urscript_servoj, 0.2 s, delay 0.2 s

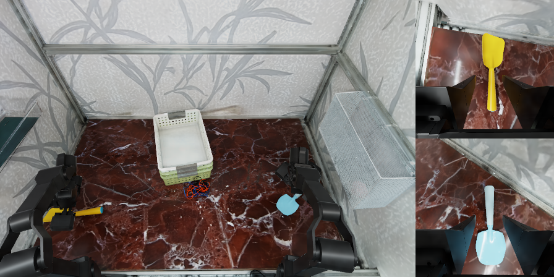R joints -9 87 51 -31 20 39, 315 -415 67, 31 -40 -86, -79 -62 0, 50. L joints 17 83 55 -57 -20 -81, 224 433 77, -2 35 -93, 99 14 3, 49. Camera -122 -55 887, 64 0 -77, -1 -100 0
servoj([-0.1645, 1.5109, 0.8933, -0.5478, 0.3475, 0.6737]) # right
rq_move(108) # right
servoj([0.2905, 1.4446, 0.9515, -0.9884, -0.3530, -1.4130]) # left
rq_move(108) # left

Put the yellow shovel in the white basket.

rq_move(107) # right
servoj([0.2859, 1.4803, 0.9601, -0.9691, -0.3613, -1.4156]) # left
